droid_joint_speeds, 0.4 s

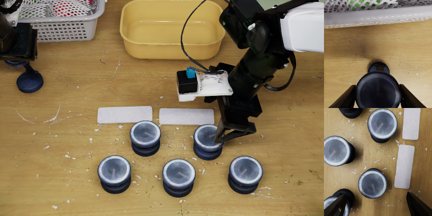R joints 28 90 58 -48 -22 -66, 232 -107 91, -3 40 -91, 99 10 1, 88. L joints -3 96 65 -32 0 -1, 394 289 96, 43 -1 -90, -2 -100 0, 61. Camera -258 -1 726, 63 -1 -78, -1 -100 0

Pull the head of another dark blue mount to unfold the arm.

[0.01, -0.01, -0.01, 0.01, 0.00, 0.00, 0.00, -0.01, 0.00, 0.00, 0.01, 0.00, 0.00, 0.77]
